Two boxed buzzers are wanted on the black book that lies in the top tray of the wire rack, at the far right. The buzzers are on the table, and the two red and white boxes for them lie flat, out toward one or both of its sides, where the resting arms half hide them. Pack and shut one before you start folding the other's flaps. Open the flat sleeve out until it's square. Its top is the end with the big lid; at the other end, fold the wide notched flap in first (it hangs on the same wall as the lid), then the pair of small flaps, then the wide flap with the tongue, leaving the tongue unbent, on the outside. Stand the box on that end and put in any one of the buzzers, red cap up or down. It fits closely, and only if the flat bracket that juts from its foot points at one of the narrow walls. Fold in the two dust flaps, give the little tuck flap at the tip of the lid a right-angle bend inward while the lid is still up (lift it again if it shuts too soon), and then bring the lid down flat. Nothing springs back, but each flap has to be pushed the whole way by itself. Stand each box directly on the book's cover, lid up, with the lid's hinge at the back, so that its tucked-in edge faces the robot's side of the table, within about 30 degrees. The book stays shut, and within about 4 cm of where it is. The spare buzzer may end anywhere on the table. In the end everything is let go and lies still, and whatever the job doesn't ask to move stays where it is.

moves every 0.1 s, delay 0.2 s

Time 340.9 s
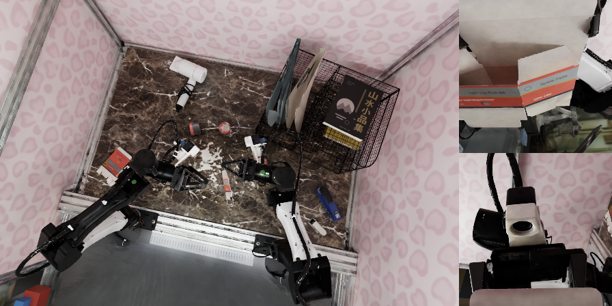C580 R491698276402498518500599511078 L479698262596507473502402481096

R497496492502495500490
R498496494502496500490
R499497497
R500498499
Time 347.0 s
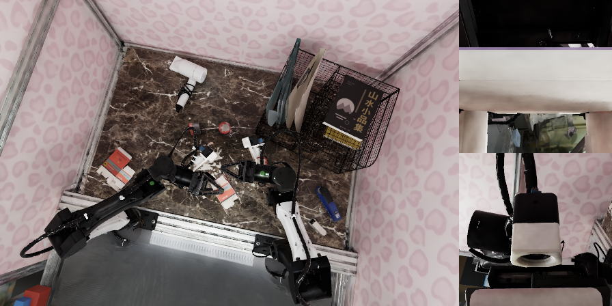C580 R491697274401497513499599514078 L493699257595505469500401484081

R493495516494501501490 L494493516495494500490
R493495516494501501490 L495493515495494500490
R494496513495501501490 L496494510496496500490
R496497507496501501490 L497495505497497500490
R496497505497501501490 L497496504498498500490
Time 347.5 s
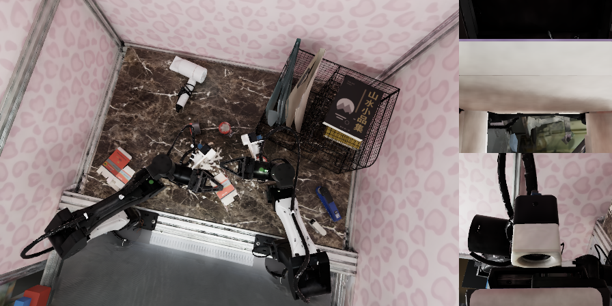C580 R490696277401497513499599511078 L492699260596504472501401487081

R496497505498501501520 L497496504
R496497505498501501520 L497497504
R497496504499501501514 L497497503
R503493505 L497499501
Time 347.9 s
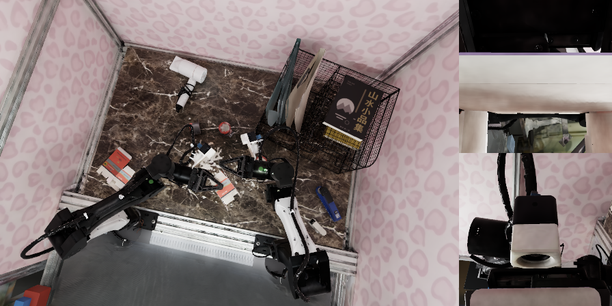C580 R488697277401498512499600508096 L492698260596503473500401487081

R504492504502502501500 L497500500
R503495502 L498501500
R510496503502503500500 L499502500
R518496506503506500500 L500504500
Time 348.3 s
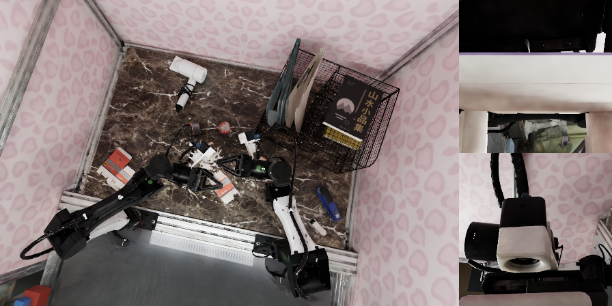C580 R488697278401497513498600507096 L492697260596502474499401487081

R523496508503508500500 L499505499498500502490
R524495506504508500500 L499505498498501503490
R523497502504509501500 L489506504498500504490
R523500500503511501500 L479507510497498505490
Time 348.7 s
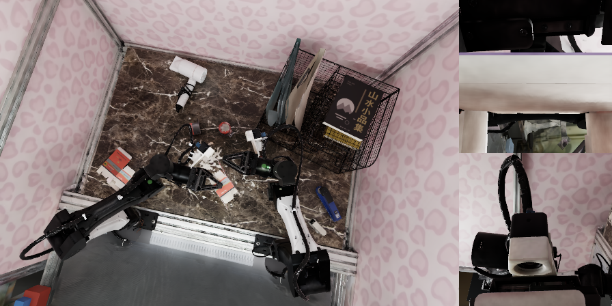C580 R494696282402497521498600508096 L492698260596504474501401489081

R514504499502515504500 L471505514498497505490
R505504499502519506500 L468507513499497505490
R498505499502521507500 L469511511498498505490
R495504499501521508500 L469515511497499506490
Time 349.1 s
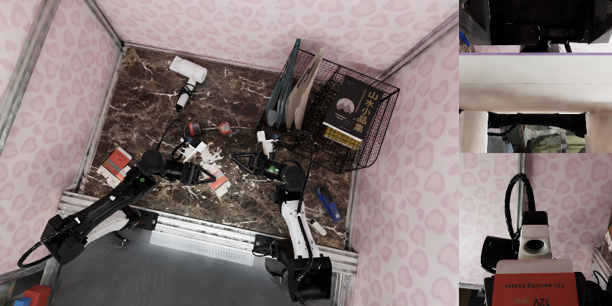C580 R499697283407494537497600509096 L483696268598506481504401490081

R497504501501522508460 L470516510497499506490
R499505503501524508460 L470514510497499506490
R494506498500523508460 L470512509498499505490
R490505494500521507460 L472509509498499504490
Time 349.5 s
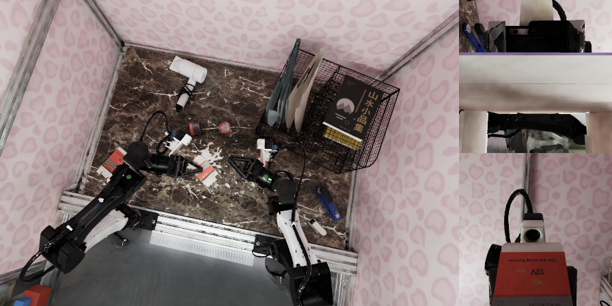C580 R495700282416490554493599507052 L472698274599510488510401493081

R494502494501517505460 L481505504499501503490
R497501495502514504472 L487500502501502501490
R499502495502510502489 L491497501503502500490
R496504492502507501500 L491497502504502500490
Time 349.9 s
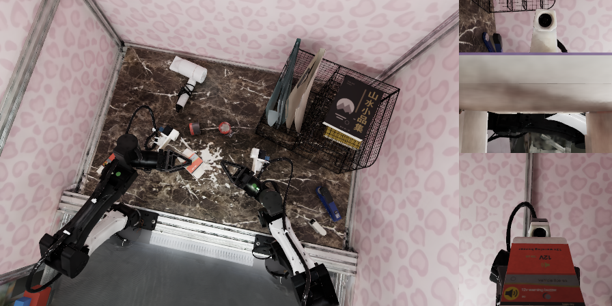C580 R491702280424488564489599506000 L466700278599514492513401495081

R496503490503504501500 L493496502504502500490
R497502490503504500500 L494495501504502500490
R497502490503503500500 L495496501503502499490
R497502490503502500500 L496497501503502499490
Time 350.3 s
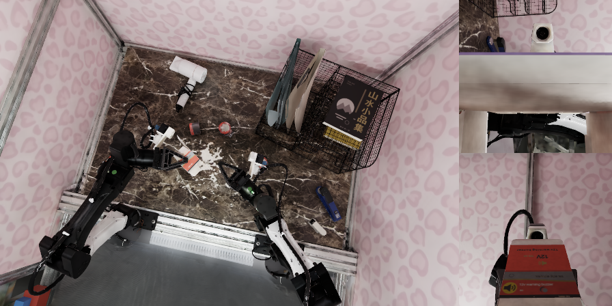C580 R488703278427487567488599506000 L463700280599515494514401493081

R497503490503502500500 L496497501
R497503490 L497497501502502500490
R498503491 L498497500
R501502493 L500498499
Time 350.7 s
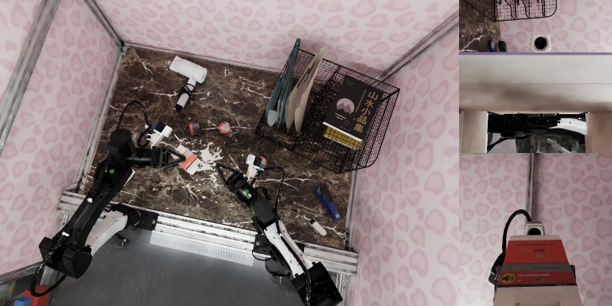C580 R486703277428487569488599506000 L461699281599515496514401491081

R502503495 L500499498
R502503494 L501499498
R501503494 L501499499
R501503494 L501499499
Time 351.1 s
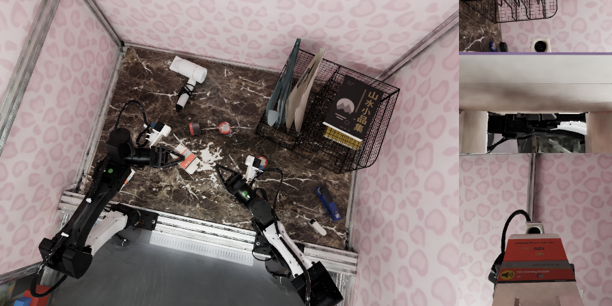C580 R486703277429486569488599507000 L461699281599515495515402491081

R500502495
R500499496
R500497497
R500497498
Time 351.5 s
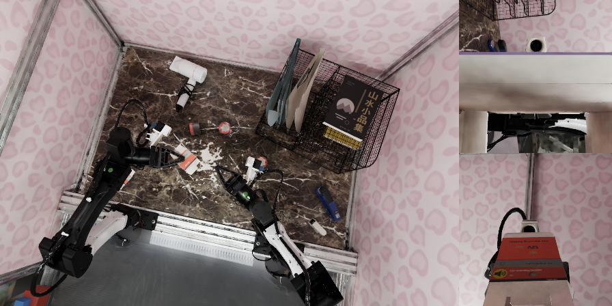C580 R486705276429486569489599508000 L461699281599515494514401490081

R500499498
hold
hold
hold
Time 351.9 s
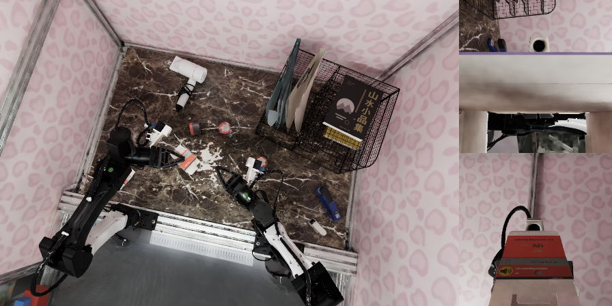C580 R487704275429485569489599510000 L461699281599515493514401490081

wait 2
R491497508499499500500
R483494517
R474491524499497500500
R469488526500497500500
R471490511500495501500
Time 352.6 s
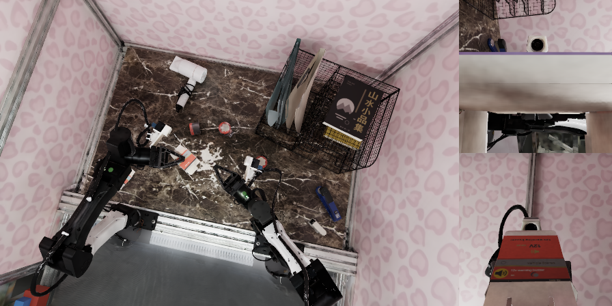C580 R483704278428486568489599508000 L461699281599515493514401490081

R473493495500493501500
R475496488500493500500
R475496490500493500500
R474495498500494501500
